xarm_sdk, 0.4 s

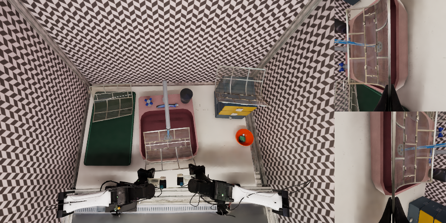R 131 -95 180, 60 35 -72, 75 6 65, 2. L 115 107 182, 57 -43 -70, -79 -6 -61, 2. Camera 89 27 1150, 35 0 -94, -1 -100 0
right.set_servo_cartesian([131.2, -95.4, 179.5, 137.9, -13.2, 106.5])
right.set_gripper_position(14)
left.set_servo_cartesian([114.6, 106.9, 182.0, -139.2, -21.7, -103.7])
left.set_gripper_position(17)

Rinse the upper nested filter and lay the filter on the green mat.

right.set_servo_cartesian([122.3, -153.5, 175.6, 138.4, -13.7, 100.5])
right.set_gripper_position(0)
left.set_servo_cartesian([121.9, 47.4, 185.4, -138.5, -22.1, -110.5])
left.set_gripper_position(0)
